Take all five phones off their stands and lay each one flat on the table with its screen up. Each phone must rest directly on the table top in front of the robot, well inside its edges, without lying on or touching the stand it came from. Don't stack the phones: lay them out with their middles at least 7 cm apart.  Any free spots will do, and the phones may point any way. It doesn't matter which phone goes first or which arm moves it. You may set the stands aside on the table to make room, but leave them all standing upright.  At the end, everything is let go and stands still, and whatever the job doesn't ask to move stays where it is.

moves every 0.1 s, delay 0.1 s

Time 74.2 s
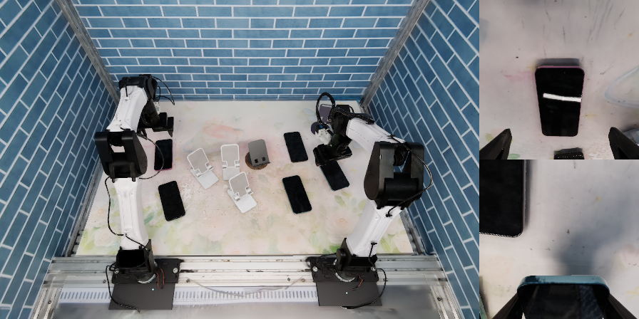C557 R586705381500599510595496532071 L425694402499600502599501515093

R501528481490499501490
R501528479490500501490
R501528478489500501490
R501527478489500502490
R500524479489500502490
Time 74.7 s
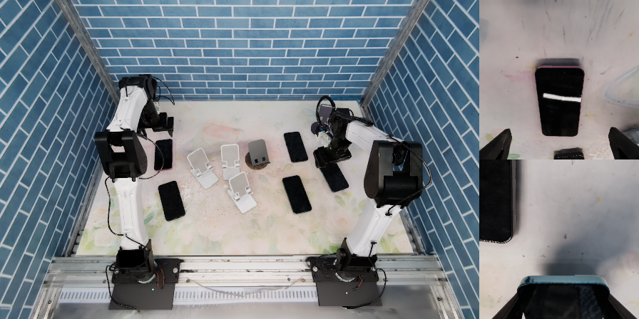C557 R587709382501599511595496532071 L425694402499600502599501515093

R499522478489500502490
R498521478489499502490
R497520477488499502490
R497520477488500502490
R497520476488500502490
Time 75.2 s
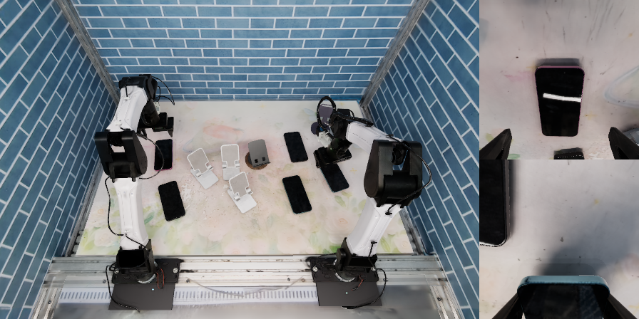C557 R588710382501599511594496533071 L425694402499600502599501515093

R497517479490500502490
R498510484492500501490
R499503491496500501490
R499500497
hold
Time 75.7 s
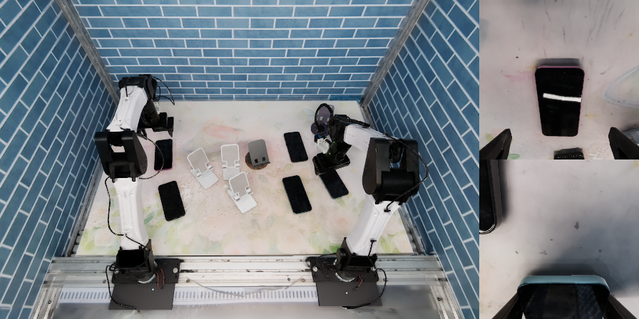C557 R587714377499600502594500533071 L425694402499600502599501515093

hold
hold
R500498501500500500523
R500498501500500500523
R500497501501500500518
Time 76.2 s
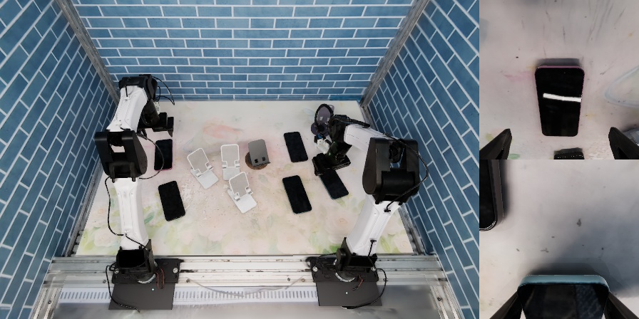C557 R587714376499600501594500533092 L425694402499600502599501515093

R500496503
R500488503
R500480503
R500470504
R500463505
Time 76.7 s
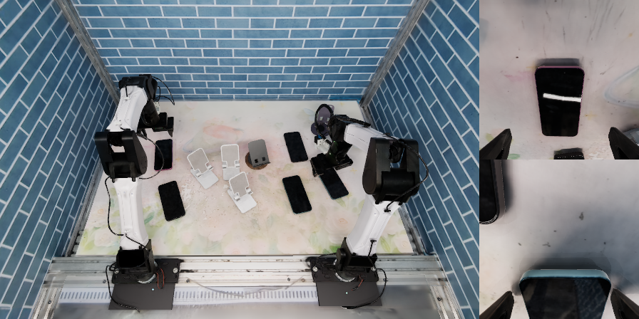C557 R587713375499600500594501533092 L425694402499600502599501515093

R500448504503500499500
R500437502
R500450500
R500469495
R500487491
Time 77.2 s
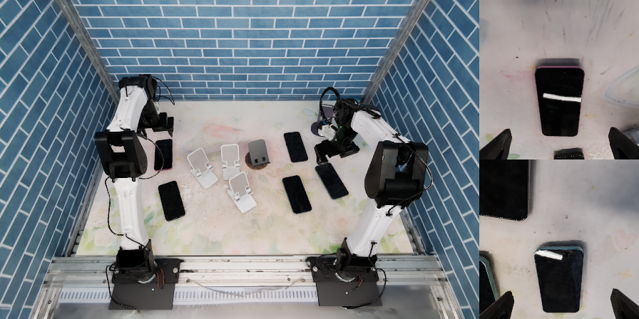C557 R587697379499600503595500533092 L425694402499600502599501515093

R500494494
R500494498
R500494500
R501494501
R501494501
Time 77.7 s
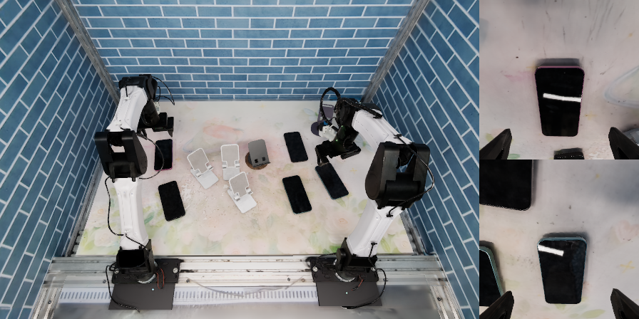C557 R587696376499600500595501533092 L425694402499600502599501515093

R501495501
R501497501
hold
hold
hold
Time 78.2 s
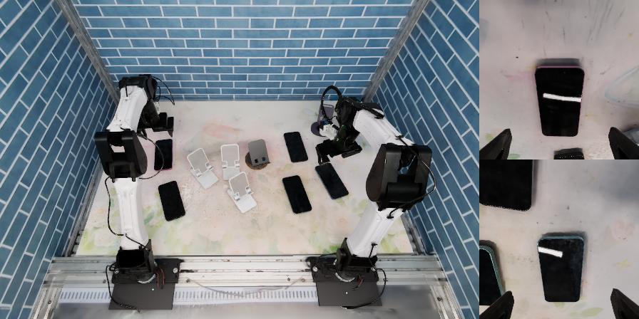C557 R587694377499600502595500533092 L425694402499600502599501515093

hold
hold
hold
hold
hold
